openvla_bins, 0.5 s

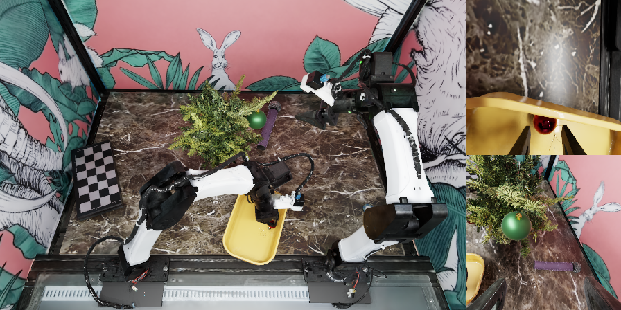R 189 -137 751, -75 -8 66, 30 -93 23, 79. L 127 208 907, 34 69 64, -1 68 -73, 32. Camera 924, 2 -53 -85

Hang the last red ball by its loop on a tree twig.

128 128 128 128 128 128 217 128 130 132 129 127 128 89
